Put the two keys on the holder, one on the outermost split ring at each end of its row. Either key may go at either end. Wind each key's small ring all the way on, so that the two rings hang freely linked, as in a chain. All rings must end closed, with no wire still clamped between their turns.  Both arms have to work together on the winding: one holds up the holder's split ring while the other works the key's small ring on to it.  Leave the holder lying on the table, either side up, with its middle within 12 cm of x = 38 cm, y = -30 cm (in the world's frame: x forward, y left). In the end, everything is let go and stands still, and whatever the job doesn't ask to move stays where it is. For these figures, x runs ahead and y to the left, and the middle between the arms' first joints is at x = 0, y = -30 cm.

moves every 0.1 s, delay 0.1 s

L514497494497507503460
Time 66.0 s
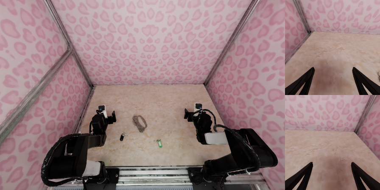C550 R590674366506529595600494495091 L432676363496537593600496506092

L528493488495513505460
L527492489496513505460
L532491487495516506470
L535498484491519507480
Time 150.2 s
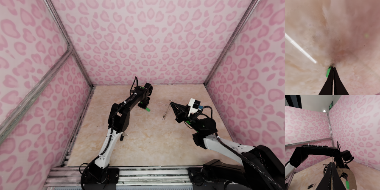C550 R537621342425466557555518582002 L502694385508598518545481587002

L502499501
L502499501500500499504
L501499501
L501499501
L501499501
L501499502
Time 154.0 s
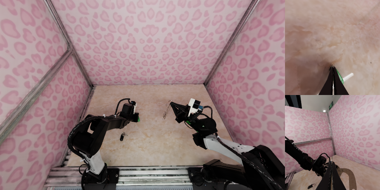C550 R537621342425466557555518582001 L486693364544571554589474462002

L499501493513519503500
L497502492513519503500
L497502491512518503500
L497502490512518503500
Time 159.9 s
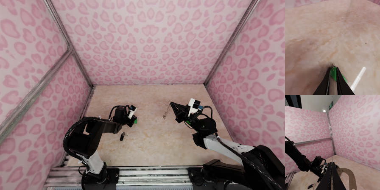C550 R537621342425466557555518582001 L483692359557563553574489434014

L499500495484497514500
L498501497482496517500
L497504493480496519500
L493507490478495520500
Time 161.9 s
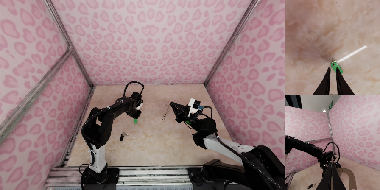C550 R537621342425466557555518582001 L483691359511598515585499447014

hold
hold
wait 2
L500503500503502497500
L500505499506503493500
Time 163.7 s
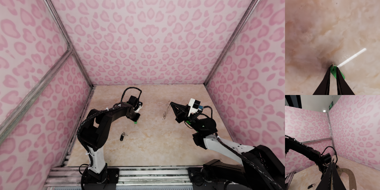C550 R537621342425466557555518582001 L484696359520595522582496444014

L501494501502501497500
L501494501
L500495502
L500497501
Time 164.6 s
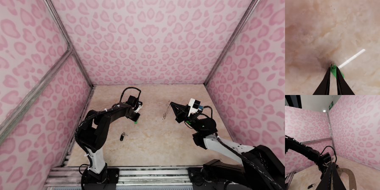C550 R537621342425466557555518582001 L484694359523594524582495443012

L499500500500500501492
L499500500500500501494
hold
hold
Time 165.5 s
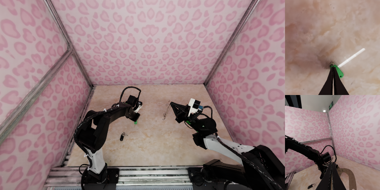C550 R537621342425466557555518582001 L484688359523594525581495442002

L500457503508503500500
L500459502508503501500
L500460502509504501500
L500465502508503501500
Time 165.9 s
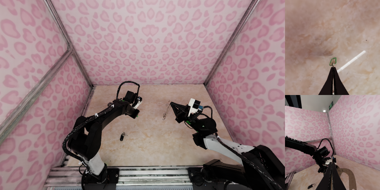C550 R537621342425466557555518582001 L484677359525592531580499440002

L503459503510504500500
L507455504510504500500
L508461504509504500500
L510458505510504500500
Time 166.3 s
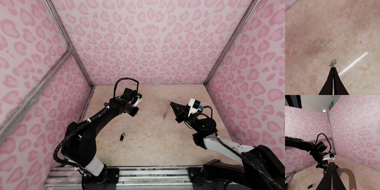C550 R537621342425466557555518582001 L484665359527588539578504437002

L511458504510504501500
L511463504509504501500
L513459505511504500500
L514456505511504500500
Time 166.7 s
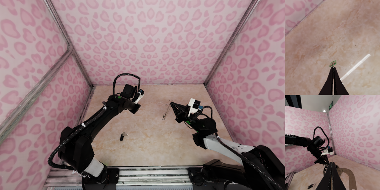C550 R537621342425466557555518582001 L487654360529584545575509434002

L513461505510503500500
R492501503 L516457506511503499500
R484501505501502499499 L516456506512503499500
R483501507501503499499 L515461506511503500500
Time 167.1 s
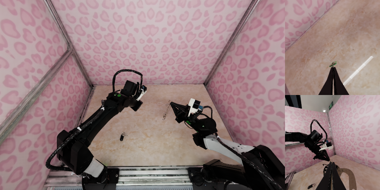C550 R536622342425467557554519582001 L492643361531580551572515433002

R480500510502505498499 L517458506512503499500
R481499513503507498499 L518457506512503500500
R483500513503506498499 L516461505510503499500
R483500515502507498499 L519460506511503499500
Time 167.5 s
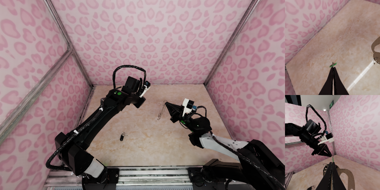C550 R529622344425467558556516581002 L497631362535573559570522431002

R483498515503507498499 L520464505510503500500
R484496513503506499499 L520469505509502500500
R485496514503506498499 L523479501509502500500
R487496515502505498499 L522492498508501501500
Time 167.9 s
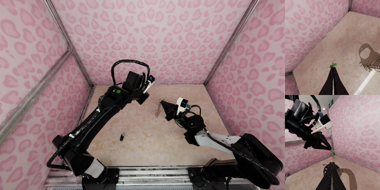C550 R524622347427468560560514579001 L502620361538567564567527431002

R487495514502505498499 L522497497508502501500
R489496512502504499499 L520496499508501500500
R492499508501503499499 L513492503508500498500
R492498509501503499499 L509488506507499497500
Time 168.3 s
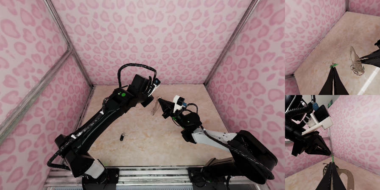C550 R521621350429468562562512577001 L508622358538566564564531430002

R492496509501503499499 L505488507506498497500
R491495510502502499499 L505488506505499497500
R491496509502502498499 L505488506505499497500
R491498509501502498499 L506488505505499497500
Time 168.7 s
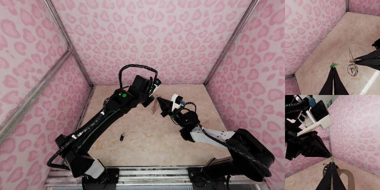C550 R519620352430467563564511576001 L508621358538566565564532431002

R490497509501502498499 L505489505505499497500
R491497507 L504491503503500497500
R493499505 L502494503
R495500503 L501496501
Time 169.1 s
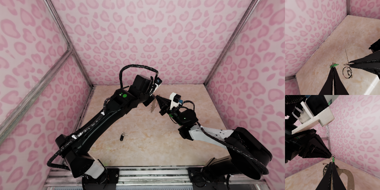C550 R518619353430468564565510576001 L509619359539562568565533432002

R496500503 L500497501
R496499503 L500498500
R496499502
R497499502
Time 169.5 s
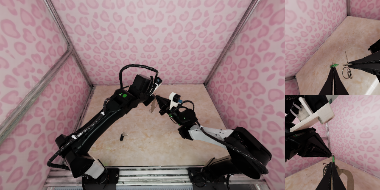C550 R517620354430468564565509576001 L509619359539562568565533432002

R498499501
hold
hold
hold
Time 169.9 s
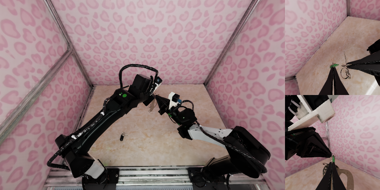C550 R517619354430468564565509575001 L509619359539562568565533432002

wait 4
R498501502503503501499
R497502505507506501499
R498500504507506501499
R500493503506505502499
R502485502506504503499
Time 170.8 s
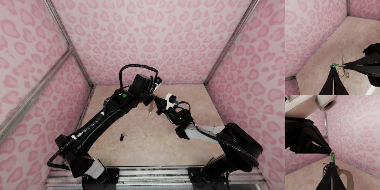C550 R514623356432469566568506573001 L509618359539562568565533432002

R501483502506502504499
R500488502504501503499
R500493501503501502499
R501494500
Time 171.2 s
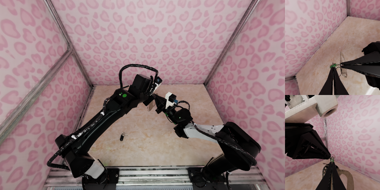C550 R514620357434466566569505572001 L509618359539562568565533432002

R501495499
R502495498
R502495498
R502495498
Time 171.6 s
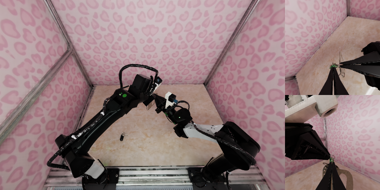C550 R514620358434465567570505572001 L509619359539562568565533432002

R502496498
R501497499
hold
hold
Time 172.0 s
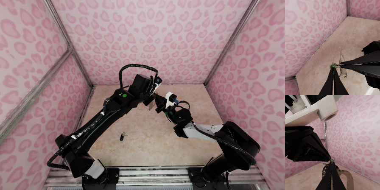C550 R514619357435463566570505572001 L509619359539562568565533432002

hold
hold
hold
hold
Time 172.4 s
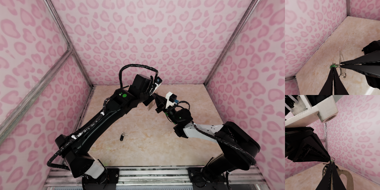C550 R514619357435463566570505572001 L509619359539562568565533432002

hold
hold
R500501500
R499501499
R498501499
R497501498
R498501499
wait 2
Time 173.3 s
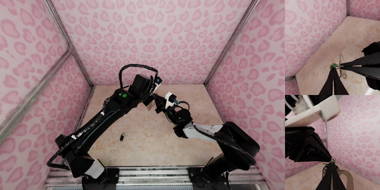C550 R514619357434463566569505572001 L509619359539562568565533432002

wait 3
R499501501
R499500502
R498500502
R499499502
R499498501
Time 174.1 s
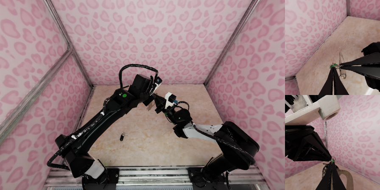C550 R513619357435463566570505572001 L509619359539562568565533432002

R499497501
R499497501
R499497501
hold
hold
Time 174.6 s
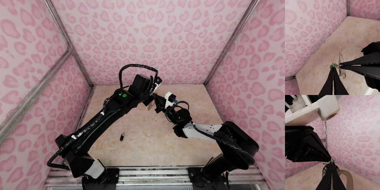C550 R513619357435463566570505571001 L509619359539562568566533432002

hold
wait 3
R498499499
R498499499
hold
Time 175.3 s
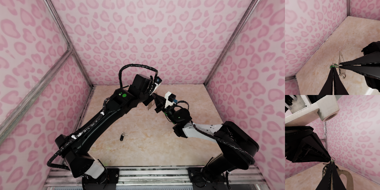C550 R513619358435463566570505571001 L509619360539562568566533432002

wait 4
R499500499
R500500500
R501500501
hold
R501501501
R502501502
R502501502
R502501502
R502501502
R502501502
R502501502
R502500501
hold
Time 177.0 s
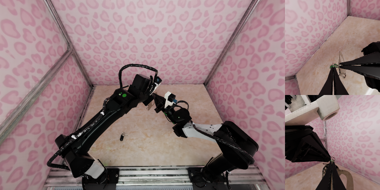C550 R513619358435464567570505571001 L509619360539562568566533433002

hold
hold
R501499500
R501499501
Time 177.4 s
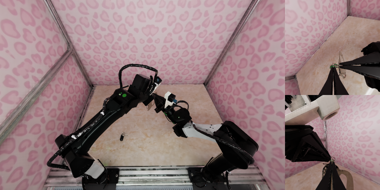C550 R513619358434464566570505572001 L509619360539562568566533433002

R502499501
R502499502
R502499502
R503499502
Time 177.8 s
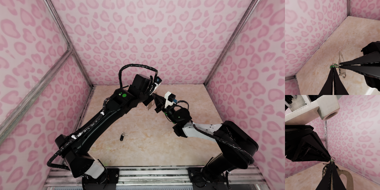C550 R513619358434464566569504572001 L509619360539562568566533432002

R502499502
R502499502
R502499502
R502499502
